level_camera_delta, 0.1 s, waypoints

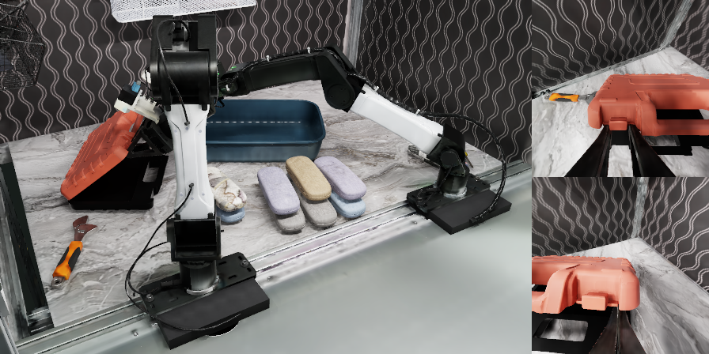R -281 547 1108, -92 39 -8, -9 1 100, 0. L -270 528 908, -83 56 -3, -3 1 100, 25. Camera 667, 1 55 84, 100 -1 0

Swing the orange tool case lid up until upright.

R529500500500501500541 L462464506512504499499
